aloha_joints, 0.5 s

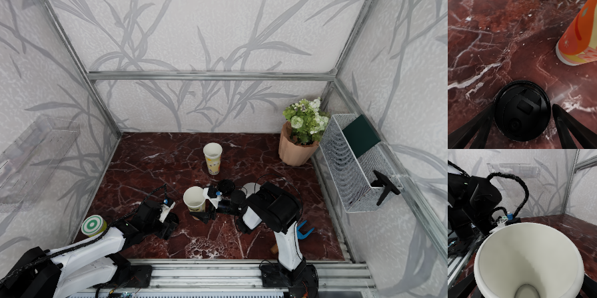R joints 41 115 30 84 -39 0, 243 48 125, 17 98 -2, 98 -17 -2, 94. L joints -33 61 15 -10 -1 -1, 202 177 24, 47 -29 -83, -52 -85 0, 84. Camera -121 -62 894, 64 0 -77, 0 -100 0
[-0.573, 1.062, 0.257, -0.175, -0.014, -0.016, 0.90, 0.711, 2.010, 0.515, 1.470, -0.678, 0.001, 1.00]

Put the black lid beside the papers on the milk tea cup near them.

[-0.573, 1.062, 0.254, -0.171, -0.014, -0.016, 0.84, 0.711, 2.012, 0.512, 1.466, -0.676, 0.001, 0.95]
